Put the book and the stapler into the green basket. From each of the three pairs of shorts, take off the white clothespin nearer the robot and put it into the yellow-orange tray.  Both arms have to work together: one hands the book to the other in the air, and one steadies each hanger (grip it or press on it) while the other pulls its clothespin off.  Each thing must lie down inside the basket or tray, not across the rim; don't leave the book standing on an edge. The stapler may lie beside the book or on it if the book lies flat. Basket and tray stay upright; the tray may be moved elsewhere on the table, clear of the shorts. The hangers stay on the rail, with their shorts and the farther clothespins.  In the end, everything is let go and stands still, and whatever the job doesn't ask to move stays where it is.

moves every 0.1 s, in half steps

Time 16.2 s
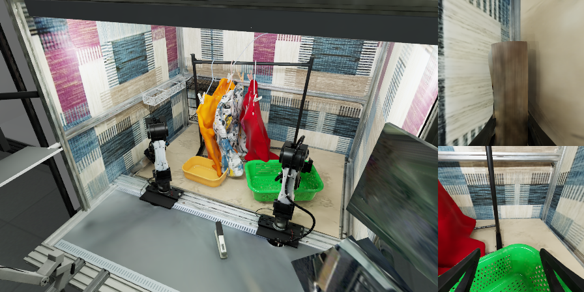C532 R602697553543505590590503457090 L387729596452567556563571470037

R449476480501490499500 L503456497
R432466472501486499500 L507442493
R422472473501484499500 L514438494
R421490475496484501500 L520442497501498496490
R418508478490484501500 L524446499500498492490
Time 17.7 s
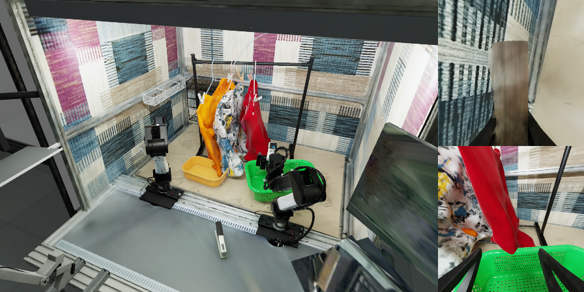C532 R557687545505502600600503495086 L390703593444566550569571486037

R443496494500490497500 L541506473493486462490
R422492496500484497500 L545502472493482459490
R448486499501490499500 L542504477493488465490
R449476500506492500495 L545508474493486465490
R442466502508492503495 L545512469490484462490
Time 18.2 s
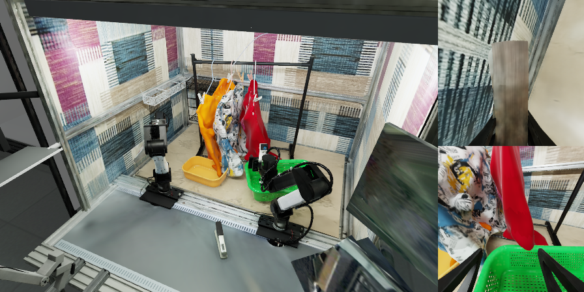C532 R544689544494505600600501506083 L392699591446570546578563497037

R418466500508486503500 L548512466489482460490
R443462500508490503500 L542514472489486466490
R448458502511494506500 L545516469489486463490
R441458500511492506500 L548520463487484462490
R417462499510486504500 L552514462487480459490
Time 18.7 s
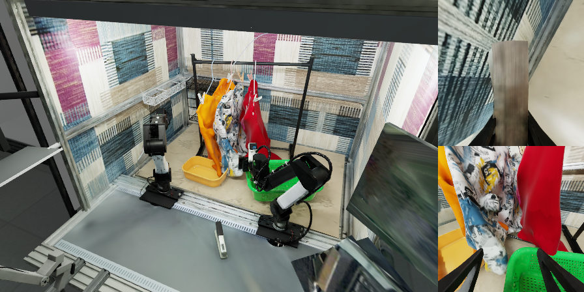C532 R529688543482506598598500518081 L394696589448575540584554508037

R441462500510492504500 L549518467487486462490
R445460502510494507500 L552518465486486460490
R438462500511492508500 L554522460484484459490
R418466500510488507500 L561518459484482456490
R438468500510492507500 L556520463486486460490
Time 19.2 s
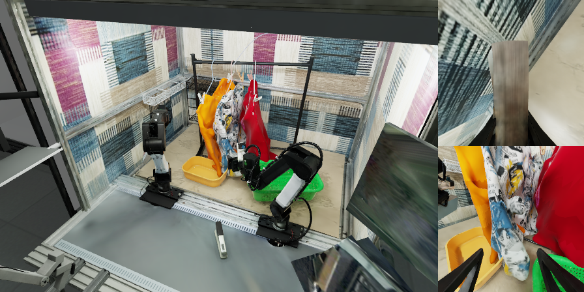C532 R514687543472505596596500528081 L398693587451580536587544520037

R441464500509494508495 L558520459484486459490
R435464500510492510495 L559520455483482458490
R417470499509488508500 L565516452483480455490
R438476500507492507500 L561518456482486459490
R438476500509492508500 L561516453482484459490
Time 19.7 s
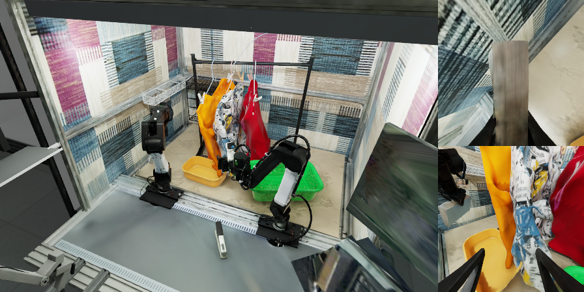C532 R500687542465504593594500535077 L402691586457584533589533531037

R431474502507492510500 L562516449480482458490
R412478500507488510500 L568510446480478455490
R434478499506492508500 L561514450479484459490
R436480502507492510500 L562512449477482458490
R431482504507490510500 L565510446476480456490
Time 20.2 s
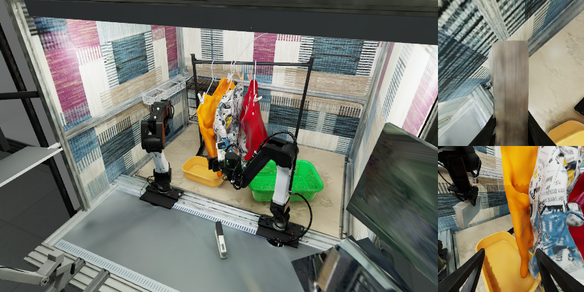C532 R487687543458502591591502542077 L406688584463588530588522542037

R412486506507488510500 L571504443476478456490
R431484502506490508500 L563508445477482460490
R431484502507488510500 L563506445474480460490
R425486504507486510500 L565504443473478459490
R407492509507482510500 L571496446473476456490
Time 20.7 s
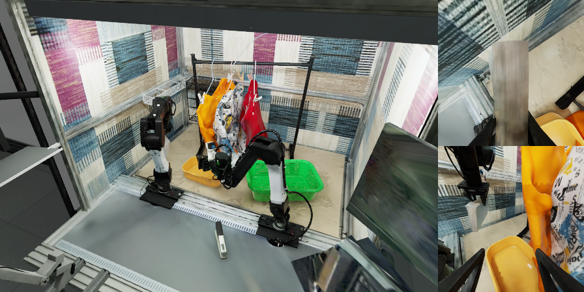C532 R473688545454500589589503546077 L411684583471592527584511553037

R425492502506484508500 L562502446474482460490
R426490503506484508495 L558506445473482462490
R421490509507482510495 L556508443472484463490
R410492514509482511500 L558504448472484463490
R426496506506482508500 L555506450472488466490
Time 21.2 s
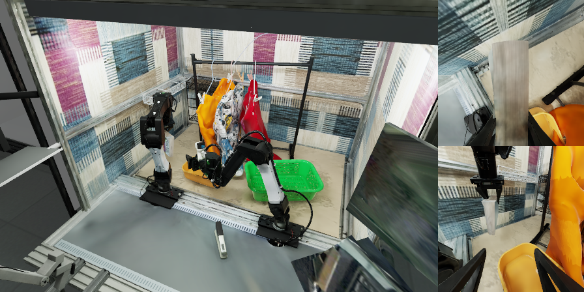C532 R459690549446497584584505554073 L415680584477594526579502562037

R439496504507484507500 L549512448472492469490
R446488506507484507500 L545518446470496473490
R446488509509486508500 L541520445470500476490
R455492509506488506500 L541518448472500477490
R463494509506490506500 L539518449473502476490
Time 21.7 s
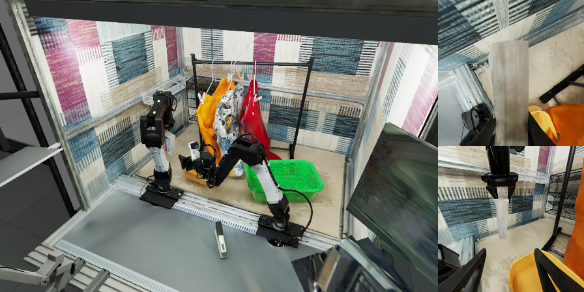C532 R449690550440493580580506560073 L416679583479595525577500564037

R470494507504492504500 L539518449473502476490
R473494507504492504500 L534516452473502479490
R476496507504494504500 L530514456476502482490
R477496509504494504500 L524512462480502486490
R476498507504494504500 L517508469486500489490
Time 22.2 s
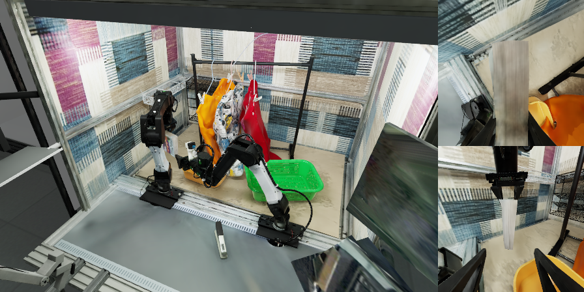C532 R445690551438492578578506563073 L420681579487598517577499564037

R482496507504494504500 L510506476489500494490
R487494504503496503500 L503504486494500497490
R492492503 L499502493
R494492503
R496492504
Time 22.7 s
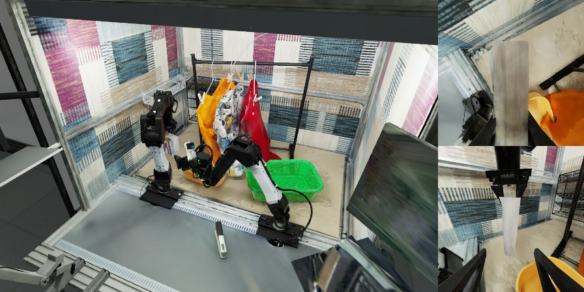C532 R443691551436492577577506564073 L421681577489599513577500564037

R494492503
R496494504
R497498503
hold
hold
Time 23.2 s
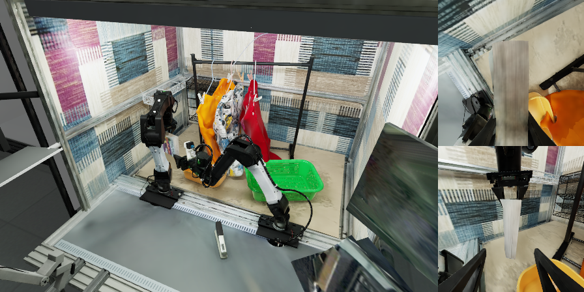C532 R443690551436491576576506565073 L421681577489599513577500564037

hold
hold
hold
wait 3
R483490523496500504500
R470484541493502510500
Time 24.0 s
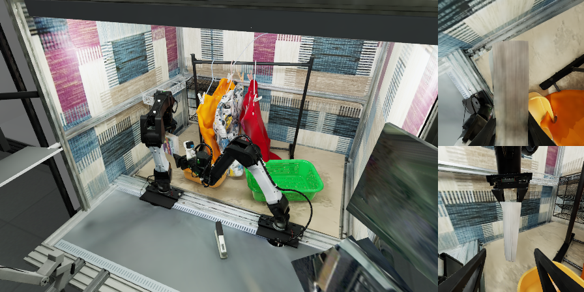C532 R441688553437488576576507564072 L421681577489598514577500564037

R469486543492502509500
R472504537489500503492
R473518530487498499492
R472520528487498496495
R479522521487498496500
